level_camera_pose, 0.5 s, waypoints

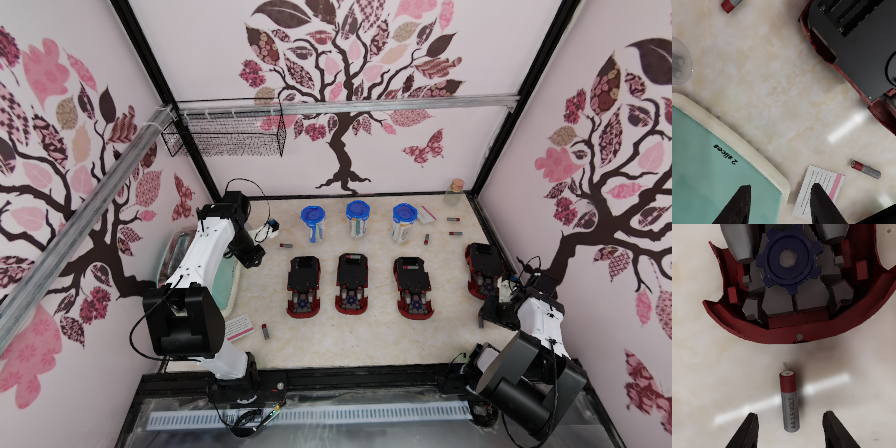R 439 805 326, -1 93 36, 92 15 -36, 41. L -268 679 452, 0 98 18, 72 13 -68, 39. Camera 860, -2 76 65, 100 3 0
R610701331499593536592515464041 L433670363500598518572513432039

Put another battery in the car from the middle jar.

R608711330508596526595500470040
